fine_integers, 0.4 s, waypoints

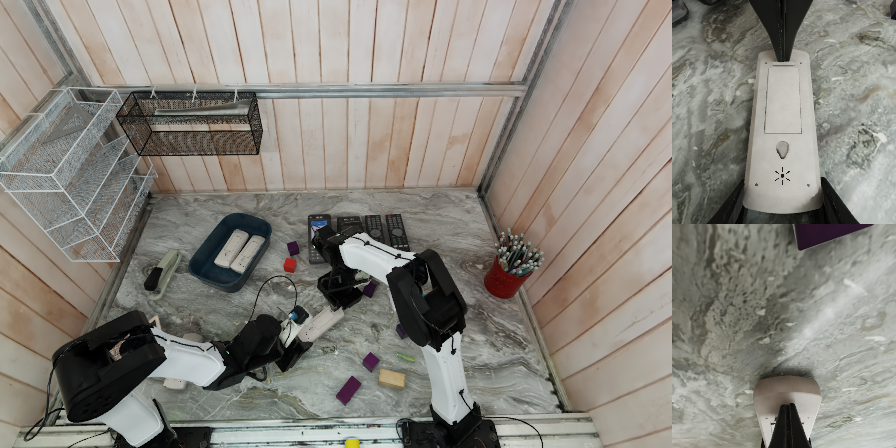R 300 -68 31, -12 14 -98, -77 -64 1, 0. L 227 18 13, 50 -60 -63, -77 -64 0, 48. Camera -138 -68 891, 64 -1 -77, -2 -100 -1
29973,-6804,3145,-27669,12947,2660,0,22725,1812,1328,23088,-10820,10951,4848

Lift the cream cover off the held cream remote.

29843,-6586,5324,-27576,12861,2687,0,22724,1814,1327,23087,-10830,10952,4152
